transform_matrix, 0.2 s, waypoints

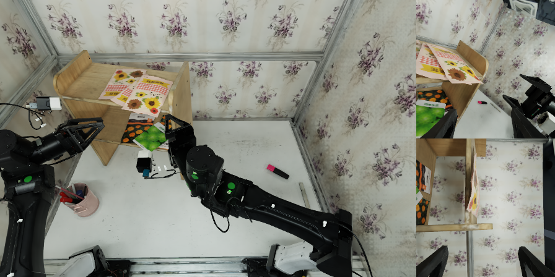R 264 33 454, 89 46 7, -6 -3 100, 80. L 275 228 464, 56 -82 9, -75 -46 48, 61. Camera -132 -58 884, 64 -2 -76, -1 -100 1
right matrix: -0.461 -0.057 0.886 0.264 0.887 -0.033 0.460 0.033 0.003 0.998 0.065 0.454; gripper: 0.080
left matrix: 0.351 -0.751 0.559 0.275 0.338 -0.455 -0.824 0.228 0.873 0.479 0.094 0.464; gripper: 0.061

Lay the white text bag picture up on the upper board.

right matrix: -0.455 -0.045 0.889 0.261 0.890 -0.009 0.455 0.034 -0.013 0.999 0.044 0.447
left matrix: 0.351 -0.751 0.559 0.275 0.338 -0.455 -0.824 0.228 0.873 0.478 0.094 0.465; gripper: 0.062
